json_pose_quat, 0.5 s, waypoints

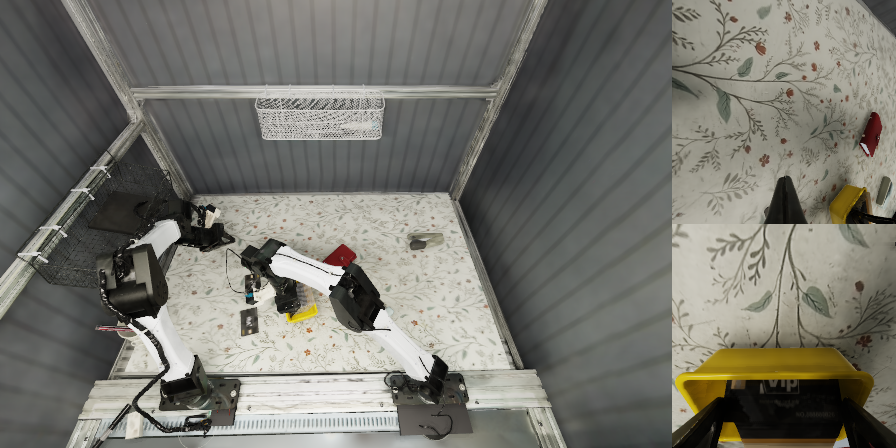R 255 80 55, 2 -11 -99, 96 27 -1, 82. L 450 296 99, 39 -56 -73, -2 -80 60, 0. Camera -124 -59 886, 63 -1 -78, -2 -100 -1
{"right": {"position": [0.255, 0.080, 0.055], "rotation": [0.044, 0.605, 0.794, -0.037], "gripper": 0.082}, "left": {"position": [0.450, 0.296, 0.099], "rotation": [0.311, 0.930, 0.054, 0.190], "gripper": 0.000}}

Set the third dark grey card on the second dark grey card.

{"right": {"position": [0.255, 0.079, 0.055], "rotation": [0.044, 0.604, 0.794, -0.042], "gripper": 0.096}, "left": {"position": [0.449, 0.296, 0.099], "rotation": [0.311, 0.930, 0.055, 0.189]}}
